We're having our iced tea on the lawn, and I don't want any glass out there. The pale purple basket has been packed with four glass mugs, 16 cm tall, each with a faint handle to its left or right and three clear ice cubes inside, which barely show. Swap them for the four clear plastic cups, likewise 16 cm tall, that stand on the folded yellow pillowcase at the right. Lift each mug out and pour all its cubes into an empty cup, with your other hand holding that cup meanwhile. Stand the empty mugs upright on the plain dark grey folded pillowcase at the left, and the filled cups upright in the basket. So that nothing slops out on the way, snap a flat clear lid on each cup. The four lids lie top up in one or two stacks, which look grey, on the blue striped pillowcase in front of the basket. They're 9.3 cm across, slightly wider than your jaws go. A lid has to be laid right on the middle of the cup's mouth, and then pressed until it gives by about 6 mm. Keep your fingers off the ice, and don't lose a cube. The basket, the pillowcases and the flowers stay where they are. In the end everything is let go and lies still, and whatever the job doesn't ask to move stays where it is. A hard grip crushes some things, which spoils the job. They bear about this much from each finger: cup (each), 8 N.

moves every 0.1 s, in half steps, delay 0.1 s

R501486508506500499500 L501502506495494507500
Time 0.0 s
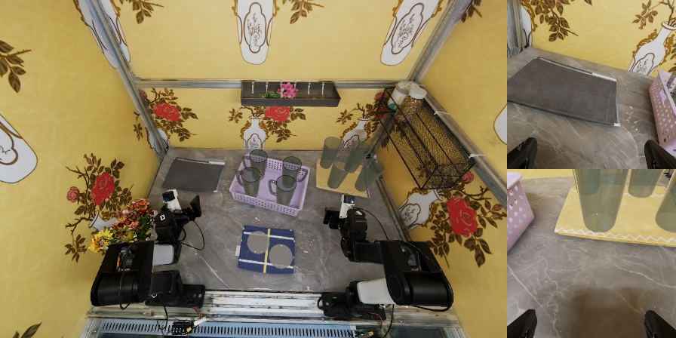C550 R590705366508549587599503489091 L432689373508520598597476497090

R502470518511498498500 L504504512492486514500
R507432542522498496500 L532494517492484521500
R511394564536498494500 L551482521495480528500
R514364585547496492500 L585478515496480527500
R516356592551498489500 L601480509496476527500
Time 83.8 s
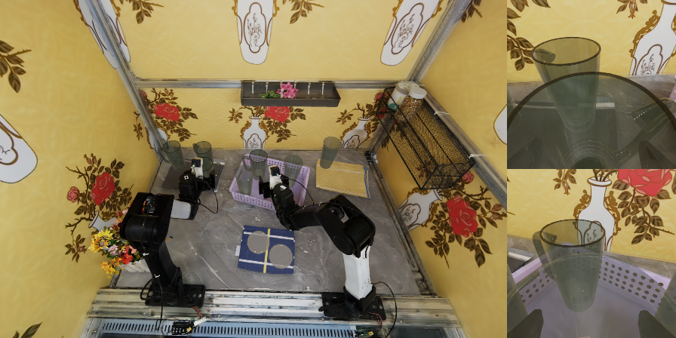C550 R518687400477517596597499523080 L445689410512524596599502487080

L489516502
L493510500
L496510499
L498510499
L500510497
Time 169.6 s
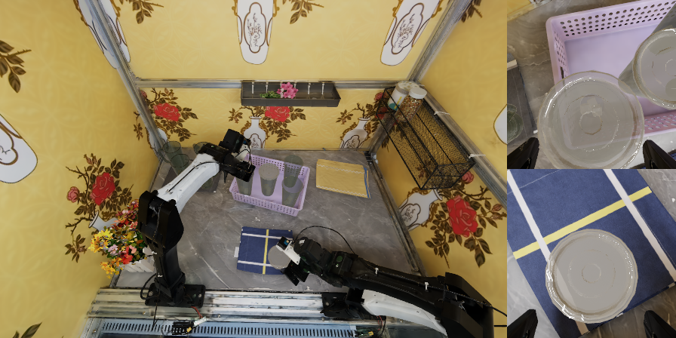C550 R532709315454583533559500581090 L489672393524587544587500451087

R497504505 L501496496
L499498494
L499500494
R502504501 L501500496
R504504501
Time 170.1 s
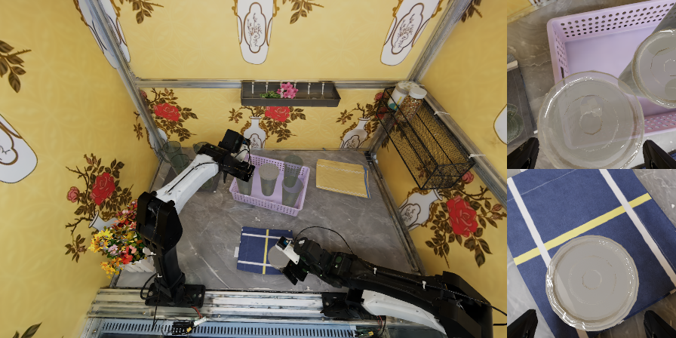C550 R531709316453582534559501581090 L489671392525586545587500451087

R504504501 L501504498
R503502500 L501508498
R500502503 L500512500
R498504503 L502514501
R495510504 L502514501
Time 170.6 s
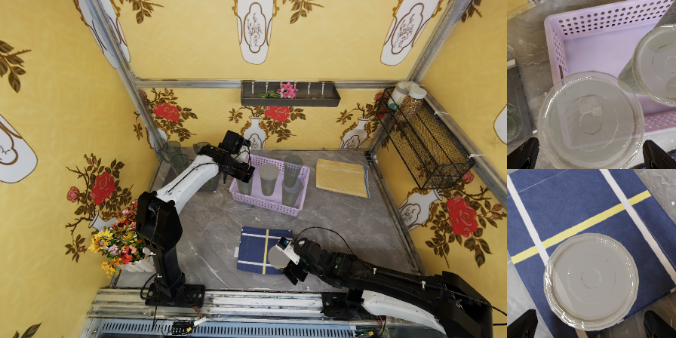C550 R531710316453582534559500581090 L489673392525586544587500451087

R494514505 L502516501
R490514508 L502512501
R488512511 L502506504
R489508509 L504500505
R490504508 L502498504
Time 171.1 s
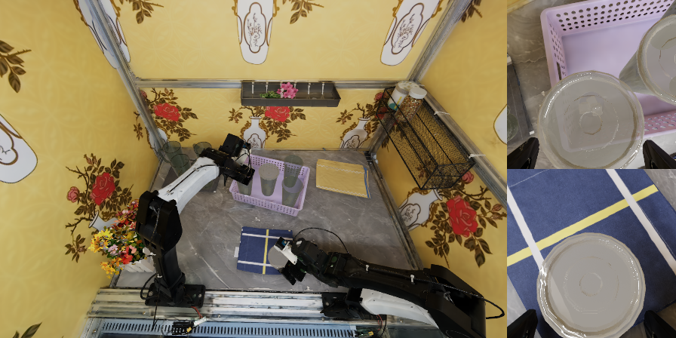C550 R530713316454583533559500581090 L489675392525586544587500451087

R494500505
R497500505
R498500503
hold
hold
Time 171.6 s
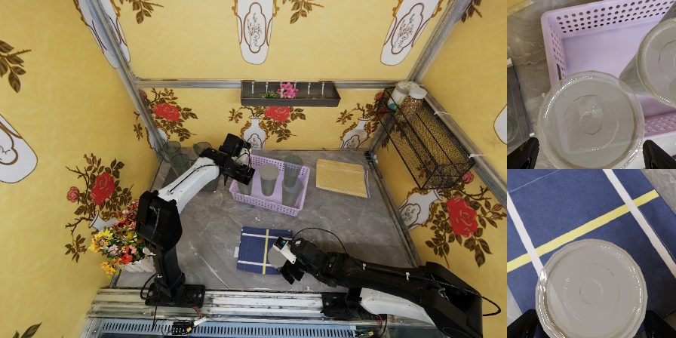C550 R529713317453582534559500581090 L489675392525586544587500451087

hold
hold
R500500500500500500487 L500500500500500500514
R500500500500500500487
R500500500500500500490
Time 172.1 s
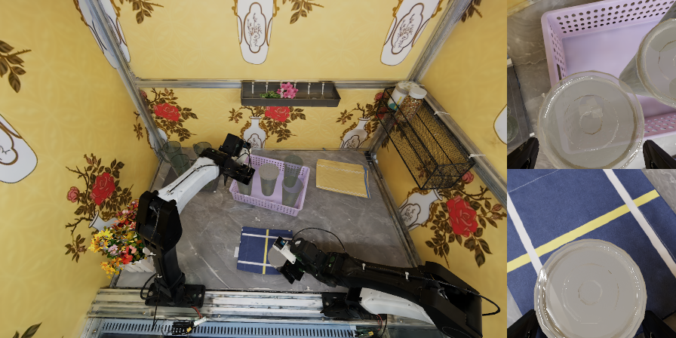C550 R529713317453582534559500581087 L489675392525586544587500451089

R500500500500500500491
R500500500500500500491
hold
L500490500
L500482500
L500470500
L500456500
L506464509500500500460
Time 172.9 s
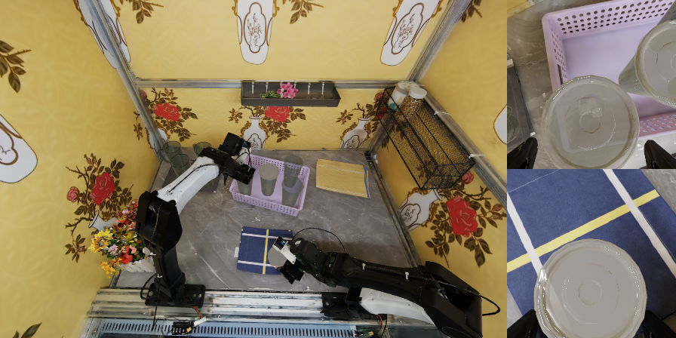C550 R529713317453582534559500581087 L489672393525586545587500451090

L510482517499500502460
L514506522496500502475
L516528526492500504495
L512544518491500506500
L508546510491500506500
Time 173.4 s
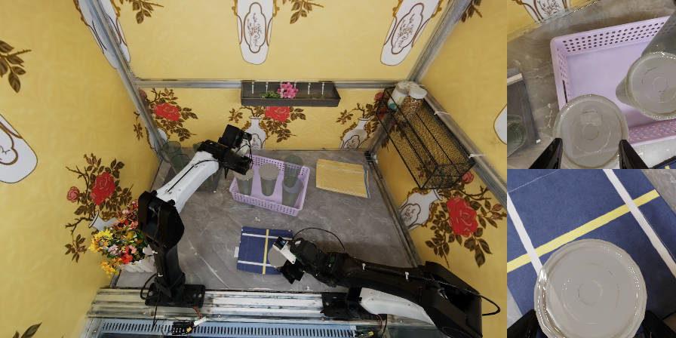C550 R529713317453582534559500581087 L491668396527584548587500451046

L504538505492500504500
L502540504492500504500
L502546504492500504500
L504550505492500504500
L500560497488500506500
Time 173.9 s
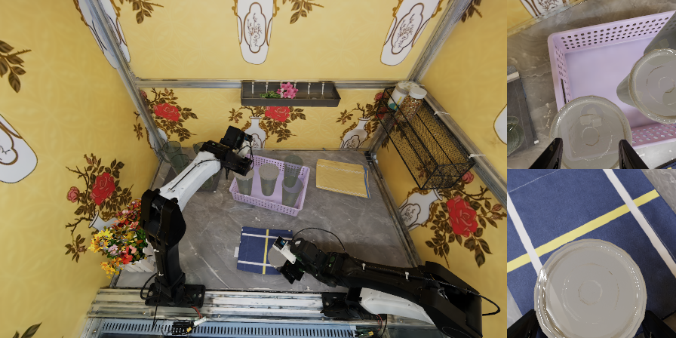C550 R529713317453582534559500581086 L491670396526585546587500451046

L497568493484500509500
L489588478475500514500
L482602466467500519500
L472620449457500524500
L462640429445500530500
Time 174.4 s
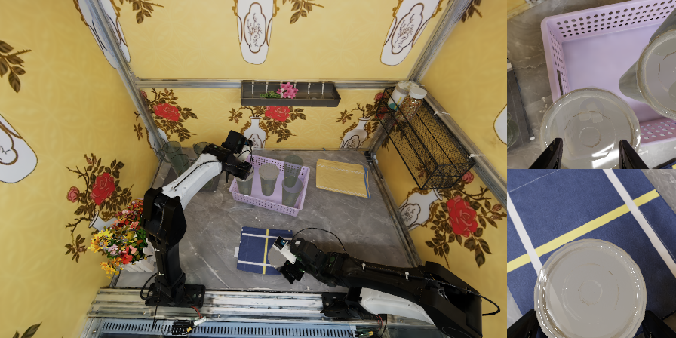C550 R529713317453582534559500581086 L490675395524587543587500451046

L451662410433500536500
L438686386421500543500
L427700366412500549500
L418706348403500555500
L419702351405500553500
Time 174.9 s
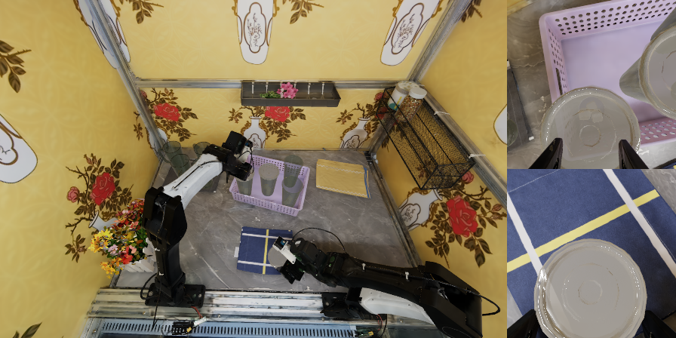C550 R529713317453582534559500581086 L490676395524587542587500450046

L419702351405500553500
L419698351406500551500
L419696351406500551500
L435670379421500543500
L451644410437500534500
L468610441456500525500
L485572470472500515500
L495544489487500508500
L506510509500500500500
L508488513503500500500
L511468515505500496500
L505458506
L499460494
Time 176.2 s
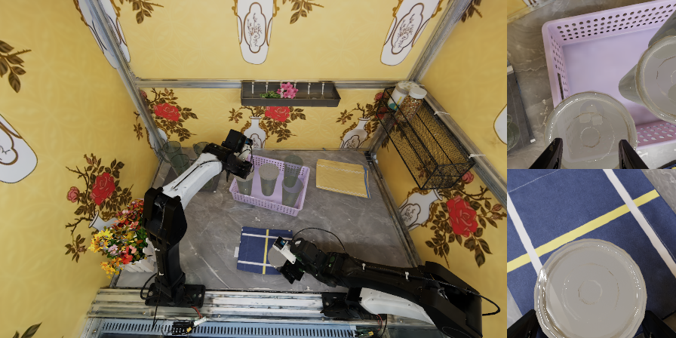C550 R529713317453582534559500581086 L491671397526585546587500450046

L489476478
L484476467
L485478470
L487488474
L490504483
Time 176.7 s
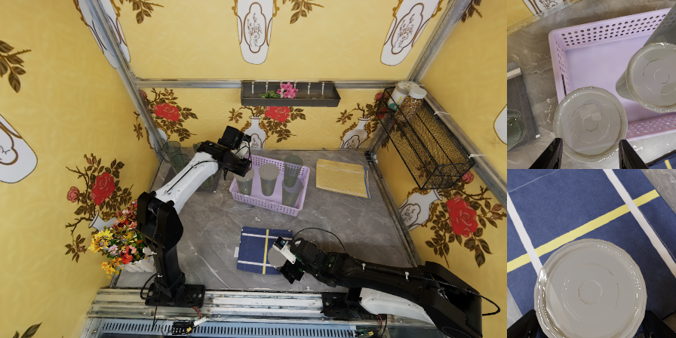C550 R529713317453582534559500581086 L489666393527584547587500450046

L495512489494500505500
L496514492494500505500
L496512492495500504500
L496512495
L496512495
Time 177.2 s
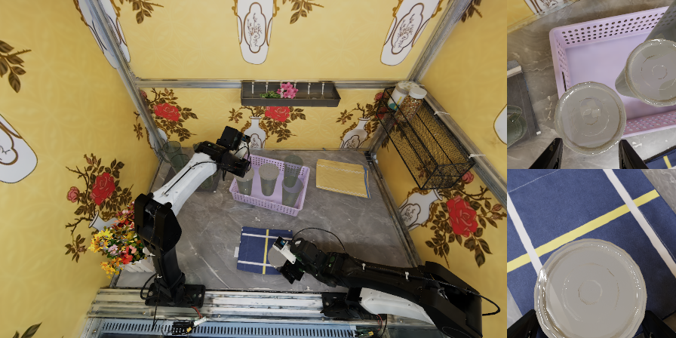C550 R529713317453582534559500581086 L489666392526585546587500450046

L498510496
L498508496
L498506499
L500506500
L500504500
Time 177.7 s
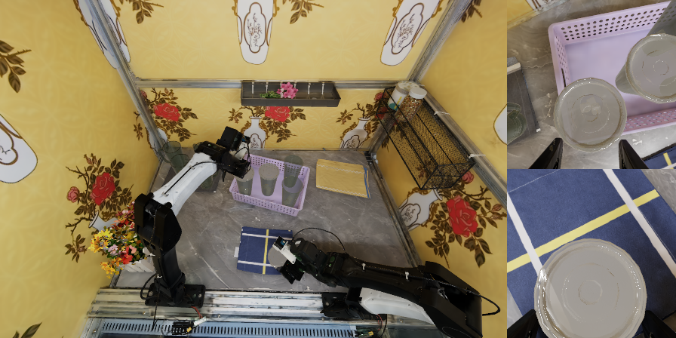C550 R529713317453582534559500581086 L489667391526586545587500450046

L500504503
L502504501
L502504501
L502504501
L502504501
L502504501
L502504501
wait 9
R502496497498500499490 L505498486501508498500
R506494495498500496490 L509496472502518497500
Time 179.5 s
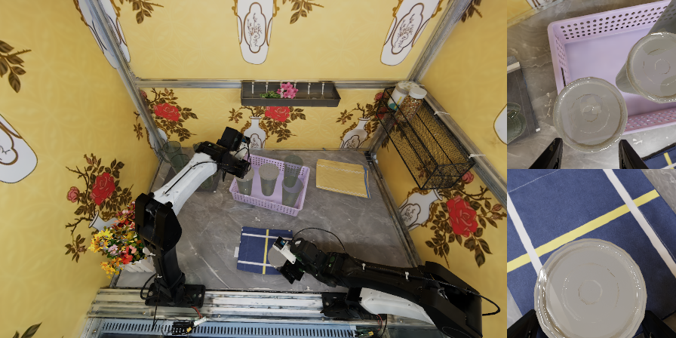C550 R529713317453582534559500581086 L489668391525586544587500450046

R509482494 L512494438505534493500
R510468492496500495490 L516474407509548487500
R509446501496502495490 L524460375515562481540
R505428511 L536456361519570479540
R508412527497506498490 L547484362519570479525
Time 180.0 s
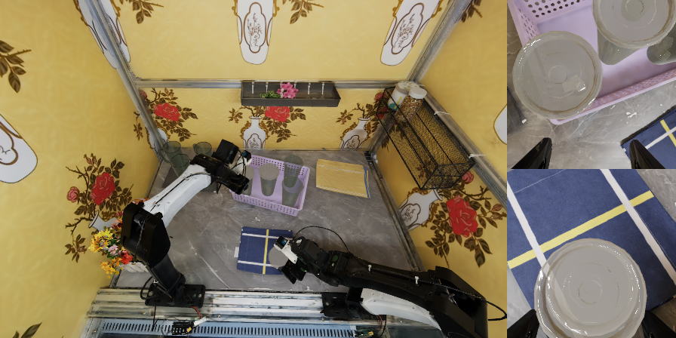C550 R529707317454582534560500580086 L488673373536586535571498430085

R515406542495510497490 L554510370518566481505
R518394561495514494490 L559540380517558483500
R520386573493518495490 L566552388517552483500
R522388584493524495490 L573554395517550480500
R526392589493528495490 L580550400516550477500
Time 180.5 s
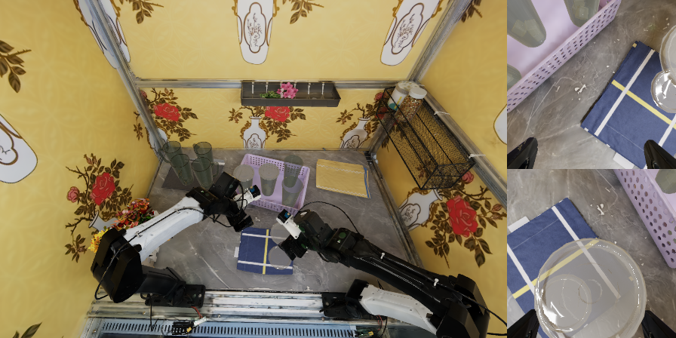C550 R531684334459581542572500569086 L496688345550584520541498409090

R524398595493534495490 L592544406514554476500
R521402603493538495490 L603542408513560475500
R521418613494540498490 L607532423512560476500
R527434622496540499490 L602536434508556481500
R534458629494534498490 L579524453506544485500
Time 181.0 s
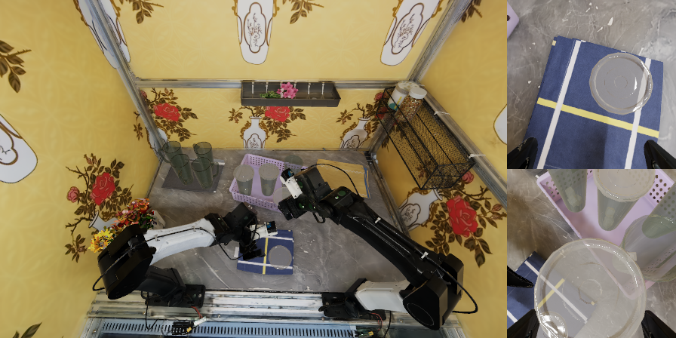C550 R533665359470581551586500551086 L512702326558581502506499400090

R538470634494528498490 L561510465505534486500
R539480640496522499490 L541490483505520486500
R539486640496516499490 L530480492502514487500
R533488631497512500490 L524474497501508488500
R528492624498508499490 L521476498500506490500
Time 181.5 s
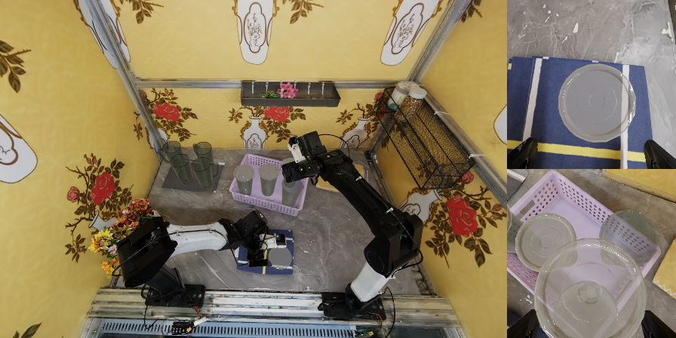C550 R541661391481582555595500533086 L517707322559580496493500400090

R518504593500504500490 L518478498500506490500
R514514571502502501490 L518478498500506490500
R507528532 L516480499500504493500
R502528518 L511486498501502496500
R498522506500496503490 L506492499
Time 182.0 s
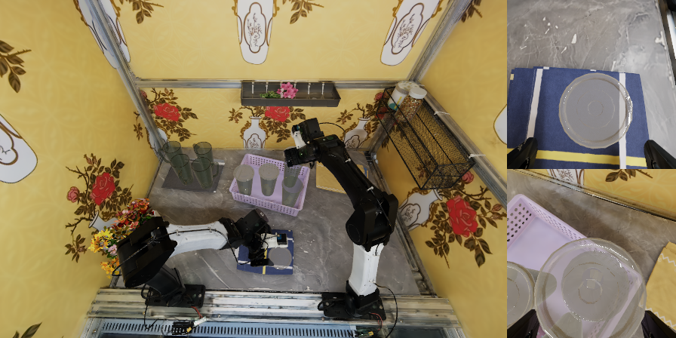C550 R545666405484582555596499528086 L519704322562578495491501400090

R498522499
R500504500
R499494502
R498482503505498503490
R498480503505498503490
